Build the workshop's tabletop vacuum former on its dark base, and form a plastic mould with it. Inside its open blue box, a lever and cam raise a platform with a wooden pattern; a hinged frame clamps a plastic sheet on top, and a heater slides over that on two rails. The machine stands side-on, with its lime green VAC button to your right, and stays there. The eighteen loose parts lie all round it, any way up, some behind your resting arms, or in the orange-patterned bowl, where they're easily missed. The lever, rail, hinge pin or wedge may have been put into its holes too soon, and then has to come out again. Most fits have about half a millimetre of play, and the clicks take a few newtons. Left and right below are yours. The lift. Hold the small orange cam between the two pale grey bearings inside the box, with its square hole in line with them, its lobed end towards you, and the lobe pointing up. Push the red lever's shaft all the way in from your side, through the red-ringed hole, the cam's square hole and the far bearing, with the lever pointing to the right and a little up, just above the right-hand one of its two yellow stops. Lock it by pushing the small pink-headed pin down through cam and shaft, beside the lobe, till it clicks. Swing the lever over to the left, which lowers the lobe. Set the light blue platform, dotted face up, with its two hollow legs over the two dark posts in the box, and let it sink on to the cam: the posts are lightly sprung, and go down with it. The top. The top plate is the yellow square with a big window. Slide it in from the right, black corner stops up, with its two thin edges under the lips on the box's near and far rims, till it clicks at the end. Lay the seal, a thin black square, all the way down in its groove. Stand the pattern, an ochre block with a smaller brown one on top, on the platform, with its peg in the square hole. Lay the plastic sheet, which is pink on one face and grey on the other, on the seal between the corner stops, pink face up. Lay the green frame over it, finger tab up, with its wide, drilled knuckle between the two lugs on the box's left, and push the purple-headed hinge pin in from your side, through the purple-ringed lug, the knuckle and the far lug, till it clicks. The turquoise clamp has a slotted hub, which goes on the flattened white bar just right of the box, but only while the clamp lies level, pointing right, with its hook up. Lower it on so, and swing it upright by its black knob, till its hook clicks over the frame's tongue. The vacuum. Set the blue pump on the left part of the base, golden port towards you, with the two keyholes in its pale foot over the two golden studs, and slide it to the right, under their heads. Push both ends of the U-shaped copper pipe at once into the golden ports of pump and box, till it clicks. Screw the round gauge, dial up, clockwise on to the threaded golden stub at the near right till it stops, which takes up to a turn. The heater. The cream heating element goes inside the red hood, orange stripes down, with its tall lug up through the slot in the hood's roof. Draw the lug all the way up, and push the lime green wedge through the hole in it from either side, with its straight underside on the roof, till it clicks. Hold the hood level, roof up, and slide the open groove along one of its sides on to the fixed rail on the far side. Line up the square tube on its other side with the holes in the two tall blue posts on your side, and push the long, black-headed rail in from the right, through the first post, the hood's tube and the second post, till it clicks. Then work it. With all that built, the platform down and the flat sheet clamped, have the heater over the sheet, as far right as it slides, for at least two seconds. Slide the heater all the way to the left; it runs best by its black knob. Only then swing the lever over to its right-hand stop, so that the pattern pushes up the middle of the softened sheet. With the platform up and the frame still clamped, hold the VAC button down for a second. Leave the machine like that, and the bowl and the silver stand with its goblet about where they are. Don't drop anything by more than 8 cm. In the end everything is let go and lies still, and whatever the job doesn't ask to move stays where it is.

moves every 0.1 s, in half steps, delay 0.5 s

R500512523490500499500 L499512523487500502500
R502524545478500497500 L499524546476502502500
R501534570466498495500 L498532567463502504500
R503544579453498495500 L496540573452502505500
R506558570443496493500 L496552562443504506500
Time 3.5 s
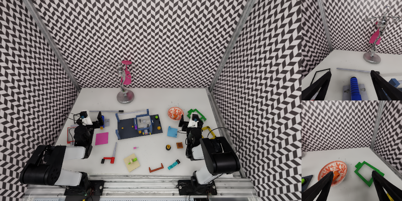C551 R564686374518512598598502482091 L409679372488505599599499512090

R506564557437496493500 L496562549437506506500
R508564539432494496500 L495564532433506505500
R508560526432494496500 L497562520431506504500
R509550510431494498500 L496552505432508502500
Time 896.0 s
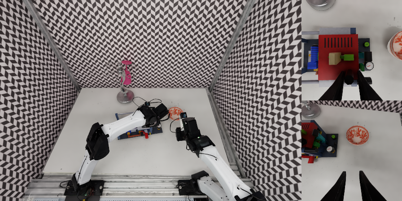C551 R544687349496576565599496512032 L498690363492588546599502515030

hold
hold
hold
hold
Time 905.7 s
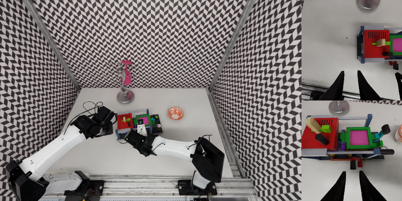C551 R486695344495576565599497512032 L439675343491589545599502516030

hold
hold
hold
hold
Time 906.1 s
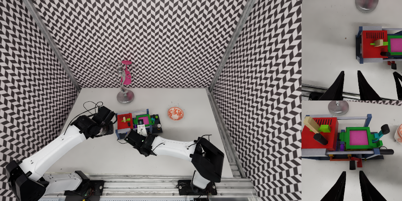C551 R486695344495576565599496512032 L439675343492589545599501516030

hold
hold
R499506504
R499512510
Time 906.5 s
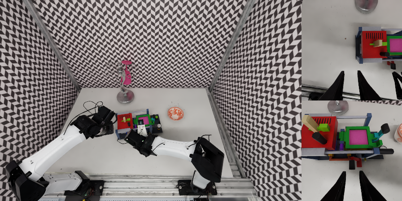C551 R487696344496576565599496512032 L440674343492589546599501515030

R497516514
R497518516
R494516517
R493516514
R492516516
R493518514
R491514514
R492512510
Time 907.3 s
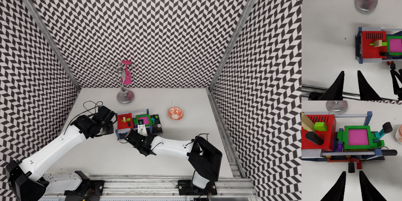C551 R487698346497576565599495511032 L440674343492589546599501515030

R492506506
R493504502
R496502501497498503494
R496502501497498501494
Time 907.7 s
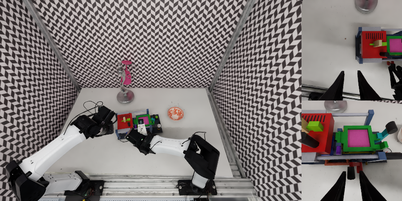C551 R487701348497575566599495510032 L440674343492589546599501515030

R496502501
R496502499
hold
hold
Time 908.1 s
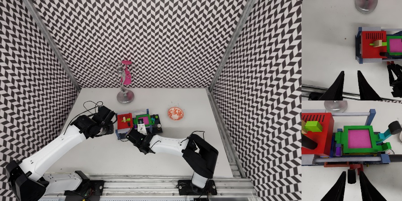C551 R486702349497575566599495511032 L440674343492589546599501515030

R497498501499500502494
R497498501499500502494
hold
hold
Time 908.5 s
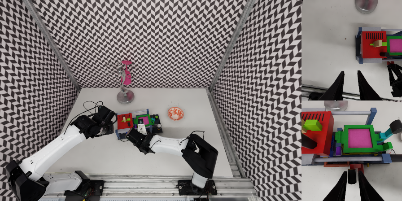C551 R486702349496576565599495511028 L440674343492589546599501516030

hold
hold
R499498502500500500494
R499498502500500500494
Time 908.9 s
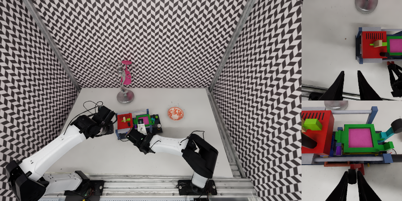C551 R486702349496576565599496512022 L440674343492589546599501516030

hold
hold
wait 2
R499496502500500500492
R499498502500500500492
